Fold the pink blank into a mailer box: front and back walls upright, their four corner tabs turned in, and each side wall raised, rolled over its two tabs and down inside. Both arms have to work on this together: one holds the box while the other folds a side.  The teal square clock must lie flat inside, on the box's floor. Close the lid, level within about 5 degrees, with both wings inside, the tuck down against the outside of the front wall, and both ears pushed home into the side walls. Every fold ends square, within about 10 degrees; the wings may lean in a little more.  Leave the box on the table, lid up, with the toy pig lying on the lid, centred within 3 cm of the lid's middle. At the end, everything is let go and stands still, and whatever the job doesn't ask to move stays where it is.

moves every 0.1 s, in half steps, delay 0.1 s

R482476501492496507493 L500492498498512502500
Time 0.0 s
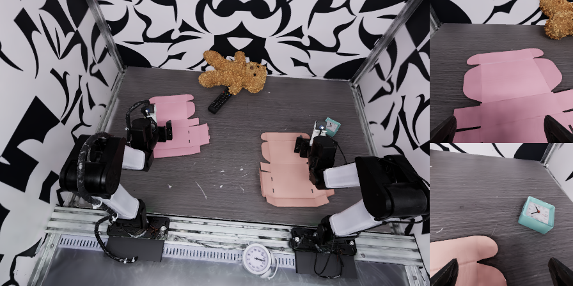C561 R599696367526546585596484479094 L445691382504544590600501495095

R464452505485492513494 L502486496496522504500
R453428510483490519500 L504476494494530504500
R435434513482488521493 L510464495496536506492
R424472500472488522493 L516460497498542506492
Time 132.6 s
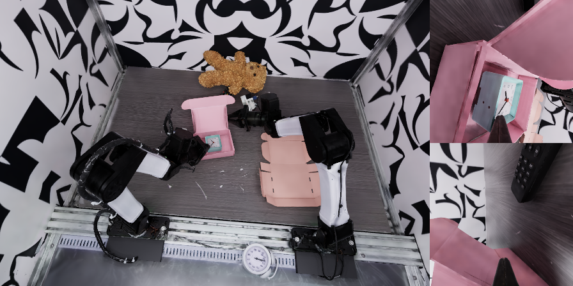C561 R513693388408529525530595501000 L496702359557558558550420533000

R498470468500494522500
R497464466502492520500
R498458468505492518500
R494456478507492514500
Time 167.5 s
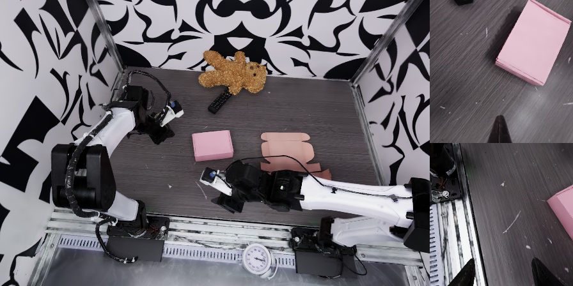C561 R503673301439576520529498596060 L463682361547585524559490420000

R479478403494460498510 L428438533524476502500
R479478409494462500505 L432446535526478502500
R483482433494472500500 L451446538528484502500
R484484443494476500510 L471444538530492500500
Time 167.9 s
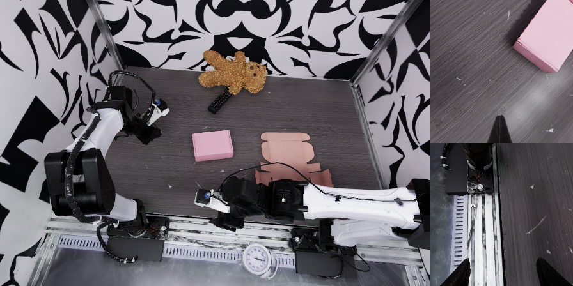C561 R501671288437577508511498599070 L451681360540587527570490429000

R484486447494478500510 L489446539530498500500
R484488445494478500506 L493446541532500498500
R484492449494480500500 L495446540532500498500
R485494457494482500500 L495444542532500498500
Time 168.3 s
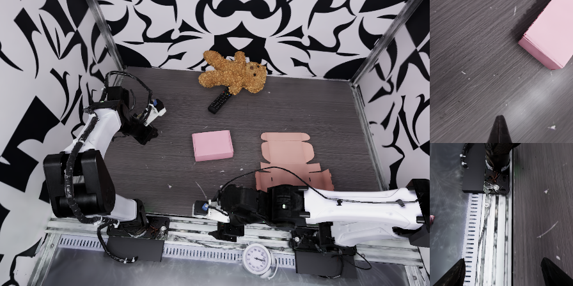C561 R500670281437577503502498600080 L450681360538588527572490431000

R485494463494484500500 L495444542532500498500
R485494465494486500500 L497450540530500496500
R483494465494486500500 L499460538524502496500
R483494465494486498500 L502472530518502497500
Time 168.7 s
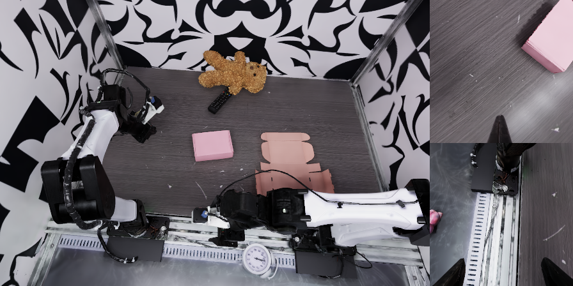C561 R500670278436577499497498600080 L449677362538586534572496431000

R483494467494486498500 L503484520512502497500
R486498473494488498500 L505494510506502498500
R488504479494490496500 L502498502
R491504483494492496500
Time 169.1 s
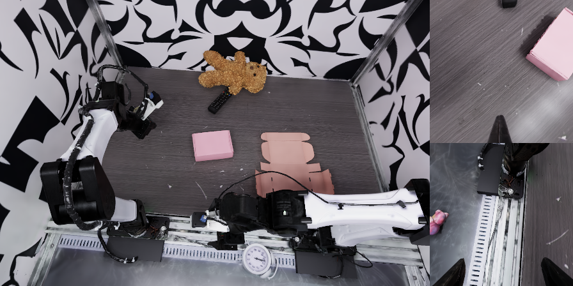C561 R499668276436577497494498600080 L449674365539583540572499430000

R491504483494494496500
R491504483494494496500
R491504483494494496500
R491502485494494498500
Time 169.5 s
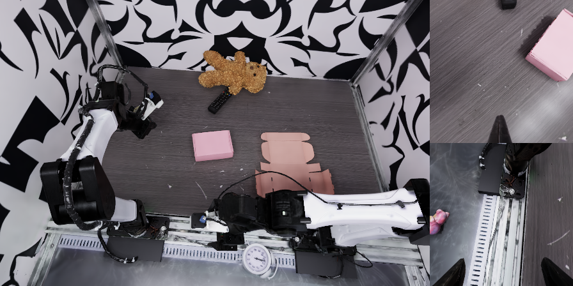C561 R499669275436577496493499600080 L449674365540583540571499430000

R495500490
R498498494
hold
hold
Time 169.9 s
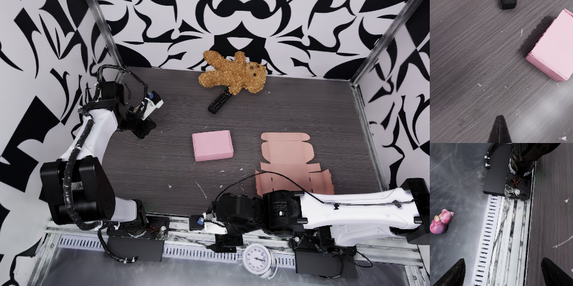C561 R498669273437577493490501600080 L449674365540583540571499430000

hold
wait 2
R494508474493512492500
R490516447485524485500
R486526427478534478500
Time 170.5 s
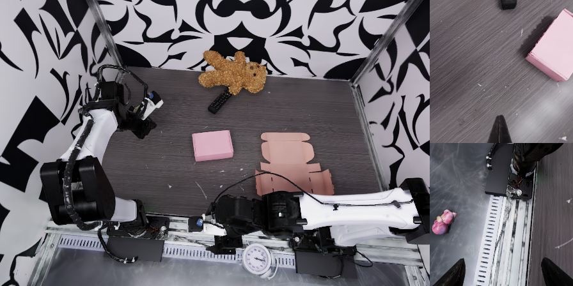C561 R497669270438578491491503599080 L449674365540583540571500430000

R491536429476544474500
R493540438476552474500
R496542442476554474500
R494542442476556474500
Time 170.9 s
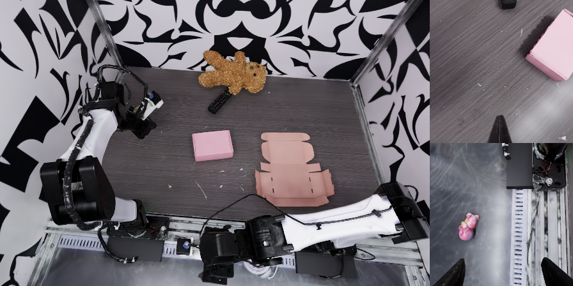C561 R494674255447584489505516599080 L449674365540583540571499430000

R492540442474556474500
R498528468483544481500
R500528474485540481500
R500526476487536483500
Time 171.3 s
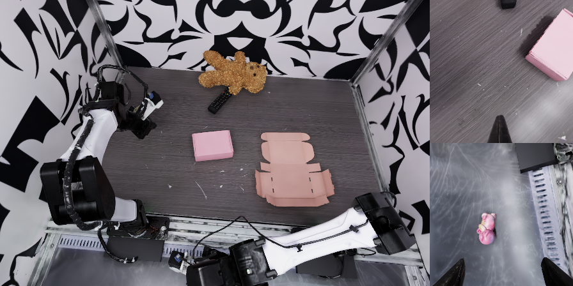C561 R492679244455589488526526593080 L449674365540583540571499430000

R496528468487534483500
R502524478493526486500
R505524486493524486500
R503520490493520488500
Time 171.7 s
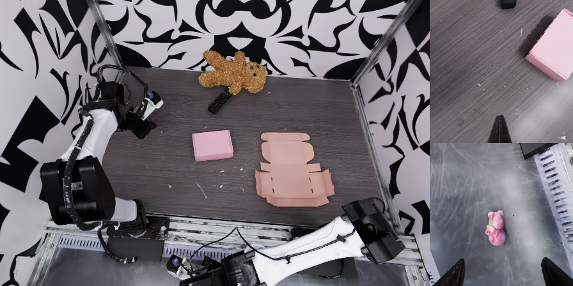C561 R491683239460591487539530587080 L449674365540583540571499430000

R501520488495518490500
R505520488495516490500
R505520488495514490500
R505516490495514490500
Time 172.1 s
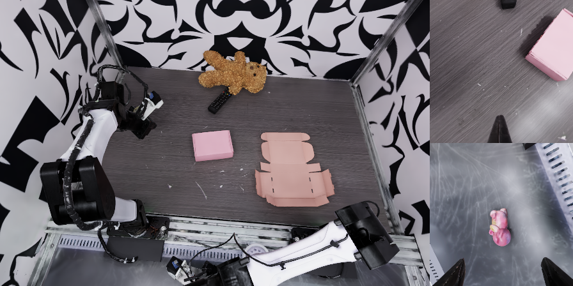C561 R490685236462592487547531583080 L449674365540583540571499430000

R503516492495512490500
R505518492497512490500
R506516496499510492500
R508514499500506494500
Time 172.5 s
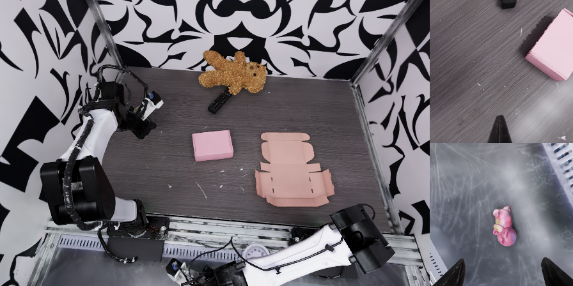C561 R489686234464592486551532580080 L449674365540583539571499430000

R508510503502504496500
R508508505502504496500
R509508507
R509508507
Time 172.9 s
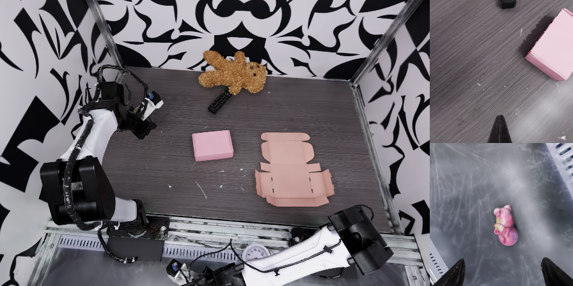C561 R490687233464592486552533579080 L449674365540583539571499430000

R507508508
R507508508
R506508506
R504506506
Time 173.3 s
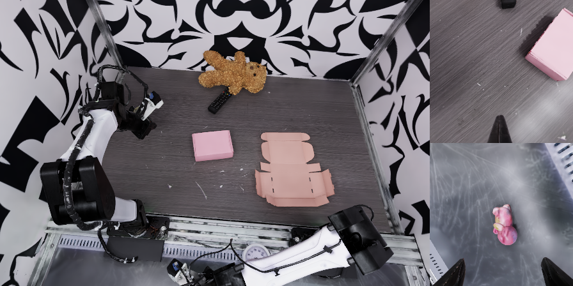C561 R490687233465592486553532578080 L449674365540583539571499430000

R504506504
R504506504
R502506504
R502506504
R502504504
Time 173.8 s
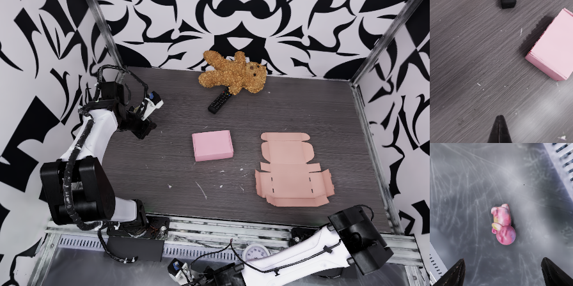C561 R490687233465593486554532578080 L449674365540583539571499430000

hold
hold
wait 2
R493526490504490502500
R489550483506480504500
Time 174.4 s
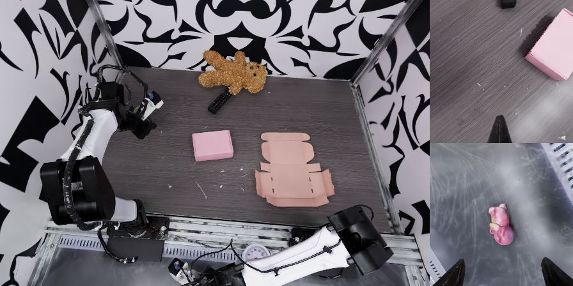C561 R491688234466593487554531578080 L449674365540583539571499430000

R484566477508474503500
R484554479506476506500
R476536480503482508494
R471522484499488510494
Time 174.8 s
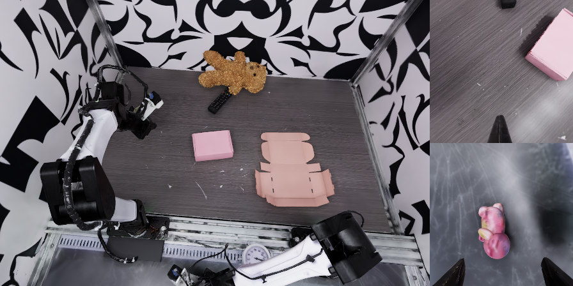C561 R491698232469595488549526583080 L449674365540583539571499430000

R471520484499492510500
R475522486499494508500
R481512489498496506500
R483510491498496506494
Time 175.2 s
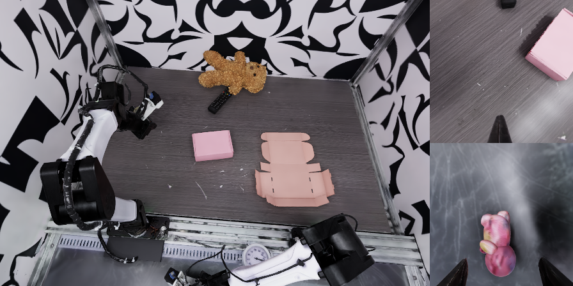C561 R489702231468594488545527585074 L449674365540583539571499430000

R485510491498496506494
R485514491498496504500
R487516491
R487514493500496504493
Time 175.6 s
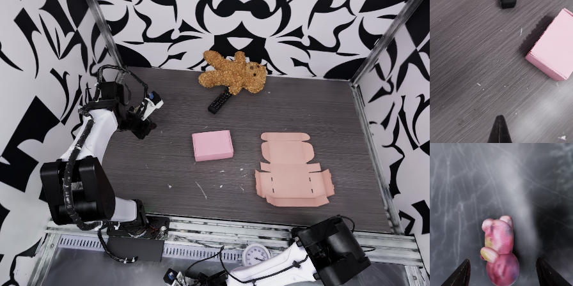C561 R487704231467594487545527585069 L449674365540583539571499430000

R487510491498496504493
R487504491498496506493
R489502493
R492502495
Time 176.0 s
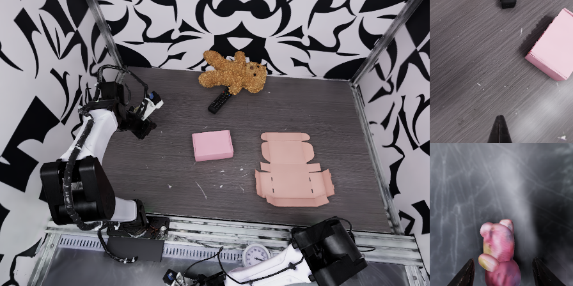C561 R487706230467593487545527585061 L449674365540583539571499430000

R494502494
R494502494
R494502494
R496502494500498502491
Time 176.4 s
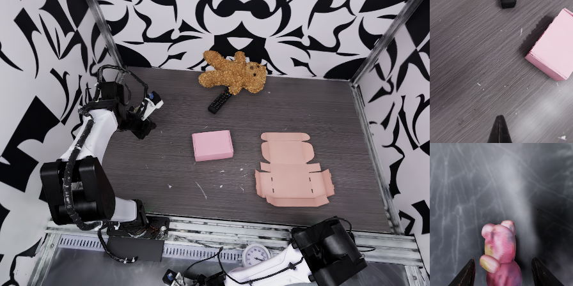C561 R486706230466593487544528585059 L449674365540583539571499430000

R498502496500498500491
R498502496500498500495
hold
hold
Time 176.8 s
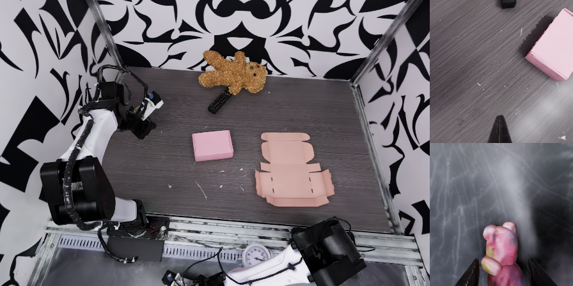C561 R486706230466593487543528586050 L449674365540583539571499430000

hold
R498500498500500500460
R498500498500500500460
R500496498500500500476
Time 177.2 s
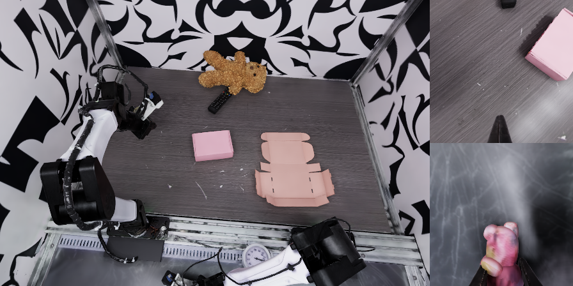C561 R486706230466593487543528586030 L449674365540583539571499430000

R498496500498502500480
R498496500498502500480
R500496500498500500480
R500496500
R500496500
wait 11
R504468500
R508438499
R524408498
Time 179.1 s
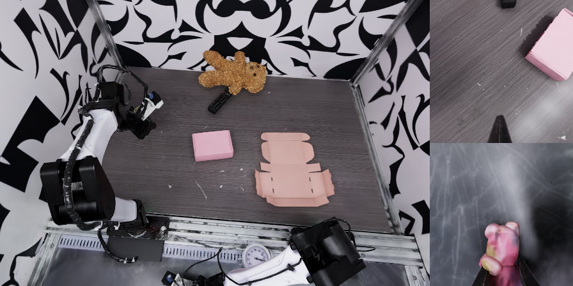C561 R486706230466593487543528586028 L449674365540583539571499430000

R532384500
R526406498
R516442499
R508480501
